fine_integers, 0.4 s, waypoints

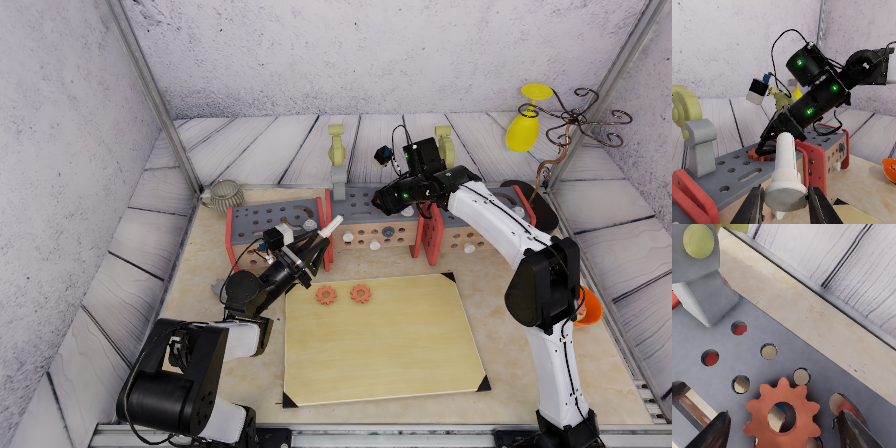R 528 -7 189, 54 46 -70, 65 -76 0, 66. L 336 149 256, 66 -71 25, -74 -66 8, 26. Camera -125 94 848, 65 2 -76, 1 -100 -2
52758,-669,18949,-25101,-9286,-10549,6567,33569,14861,25636,14810,-5696,18479,2604

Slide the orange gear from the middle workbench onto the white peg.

52988,-617,17295,-25373,-9248,-10212,6600,33580,14863,25613,14819,-5692,18472,960
